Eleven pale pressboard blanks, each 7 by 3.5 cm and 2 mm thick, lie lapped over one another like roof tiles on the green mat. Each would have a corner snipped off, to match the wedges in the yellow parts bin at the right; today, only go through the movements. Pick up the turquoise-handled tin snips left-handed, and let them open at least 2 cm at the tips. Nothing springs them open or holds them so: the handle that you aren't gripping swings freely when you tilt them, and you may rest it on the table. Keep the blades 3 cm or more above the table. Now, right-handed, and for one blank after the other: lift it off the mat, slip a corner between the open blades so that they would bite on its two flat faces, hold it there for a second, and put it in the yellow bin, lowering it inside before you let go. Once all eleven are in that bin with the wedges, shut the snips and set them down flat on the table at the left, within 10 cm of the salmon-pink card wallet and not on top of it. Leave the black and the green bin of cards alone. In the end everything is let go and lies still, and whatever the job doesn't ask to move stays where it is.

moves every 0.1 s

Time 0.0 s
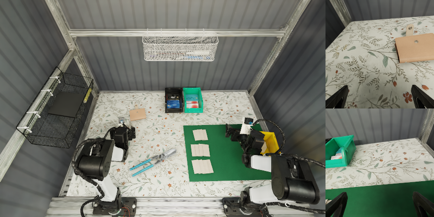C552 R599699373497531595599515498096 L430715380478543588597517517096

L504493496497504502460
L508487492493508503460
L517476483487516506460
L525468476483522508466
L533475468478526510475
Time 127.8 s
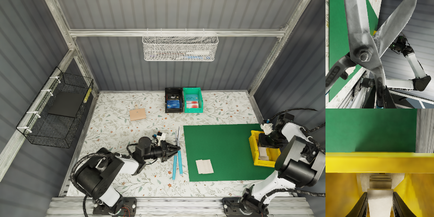C552 R634715350503599513599499486035 L516696334597516520513403518013

hold
hold
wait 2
R500499500500500501514
R500499500500500501506
hold
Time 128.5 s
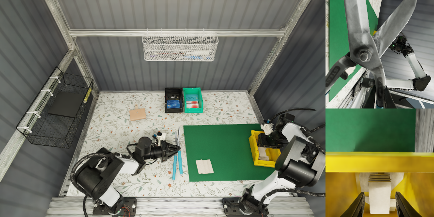C552 R635715350503599513599499486042 L516696334597516520513403518013

R500499502
R499499502
R499499502
R499499502
R500486502
R500473501500499499500
R493453499499498498513
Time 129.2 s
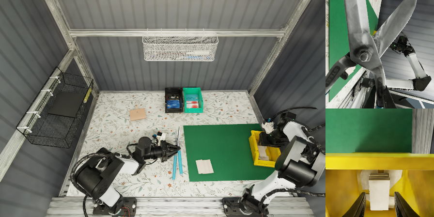C552 R635711351502599513599499486043 L516696334597516520513403518013

R484440495497496498513
R459451486496495497508
R438469480494495497500
R423493471492496498500
R423507469491498498500
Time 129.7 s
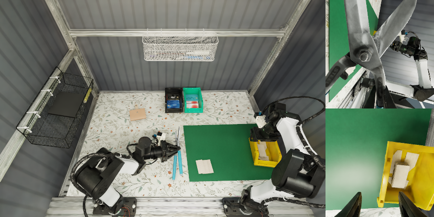C552 R615697349503599512600497498053 L516696334597516520513403518013

R429515470492501497500
R434516475494503496500
R436518477496504495500
R438519480497505495500
R438521482498505494500
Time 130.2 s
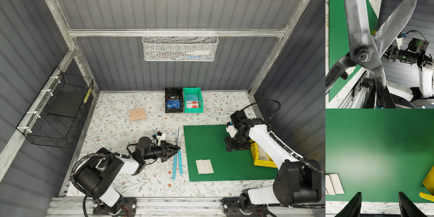C552 R583705339505600502600495509053 L516696334597516520513403518013

R438521484500505495500
R438523485499506495500
R438527485498506494500
R446525488499506494500
R452519493501506495500
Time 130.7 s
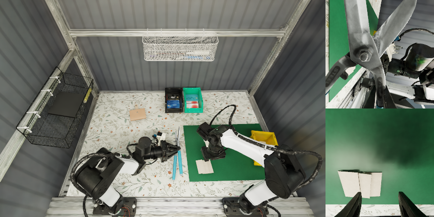C552 R557715331510599496598490514053 L516696334597516520513403518013

R462510500504507497500
R468507502504506498500
R478505502503505498500
R485505501503504498500
R492502502503503498500
